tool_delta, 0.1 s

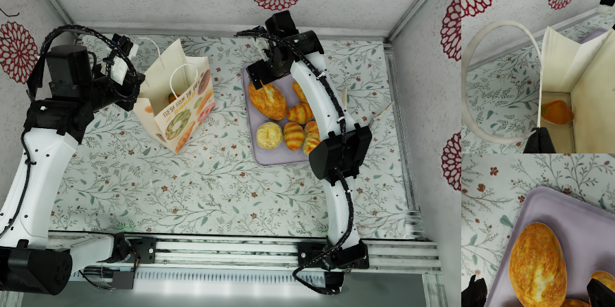R 117 739 478, -17 93 33, 88 -1 47, 92. L -212 599 372, 42 60 68, 84 2 -54, 2. Camera 874, 1 96 29, 100 -1 0

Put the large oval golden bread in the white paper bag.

R482499510502491500501 L500500500500500500498
